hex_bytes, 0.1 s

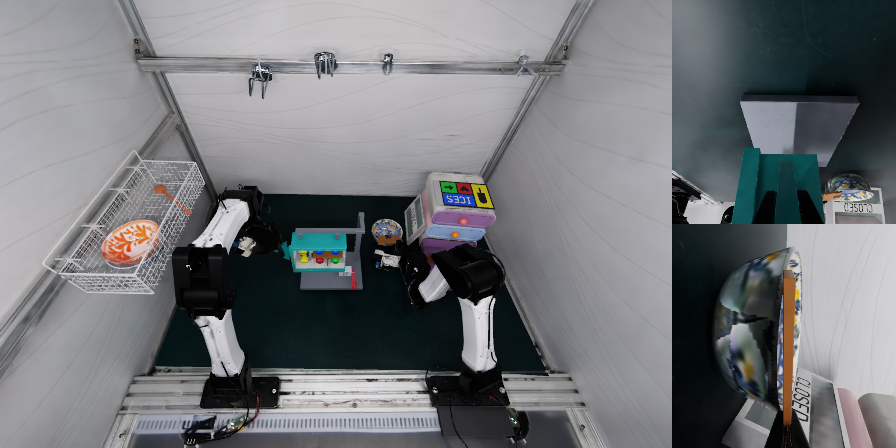R 245 809 591, -9 18 98, -2 -98 18, 3. L -167 721 487, 42 91 -1, -1 2 100, 10. Camera 865, 1 76 64, 100 -1 0

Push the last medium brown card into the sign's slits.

7FF8547F37C8801802FFF800800800800800800FFF
